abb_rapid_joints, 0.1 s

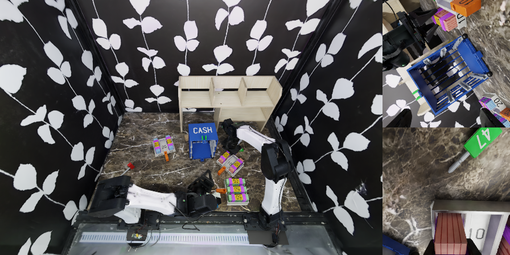R joints 22 114 87 -61 2 66, 360 -175 55, 5 -2 -100, -72 -69 -2, 31. L joints -87 83 40 1 -62 81, 168 -7 151, 90 -29 -32, -12 54 -83, 74. Camera -134 55 883, 64 0 -77, 1 -100 1
T_ROB_R: MoveAbsJ [21.6,114.2,87.3,-61.0,2.4,66.5], vmax, fine, tool0;
T_ROB_R: g_MoveTo 31.3;
T_ROB_L: MoveAbsJ [-87.4,82.7,40.5,0.6,-62.3,80.5], vmax, fine, tool0;
T_ROB_L: g_MoveTo 74.2;

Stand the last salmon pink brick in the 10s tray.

T_ROB_R: MoveAbsJ [22.2,116.0,88.6,-62.0,1.4,67.0], vmax, fine, tool0;
T_ROB_R: g_MoveTo 16.0;
T_ROB_L: g_MoveTo 74.4;
